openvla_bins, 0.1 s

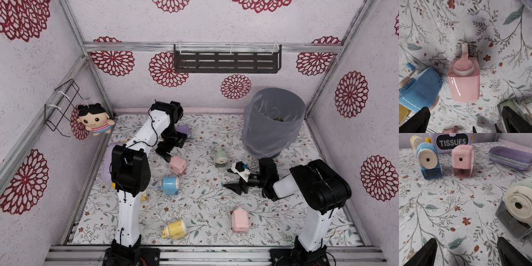R 130 202 923, -89 1 45, 30 -73 61, 74. L -111 87 902, 7 69 72, 54 -64 55, 85. Camera 879, 0 -65 -76

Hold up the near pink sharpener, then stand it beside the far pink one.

128 128 128 128 128 128 212 128 128 128 128 128 128 244
